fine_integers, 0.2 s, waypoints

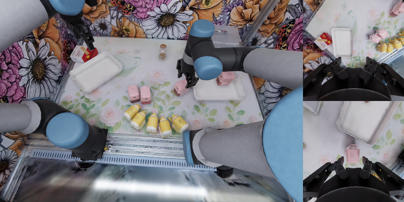R 315 -129 107, 0 0 -100, -86 -51 0, 64. L 330 304 304, -1 3 -100, -66 -75 -1, 85. Camera -120 10 689, 47 3 -88, 7 -100 0
31520,-12906,10749,-27234,15560,7,6434,32990,30376,30413,-29168,11037,317,8490

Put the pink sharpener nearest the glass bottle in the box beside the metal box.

31505,-12905,9663,-27251,15564,35,6455,32989,30378,30408,-29168,11036,318,8489
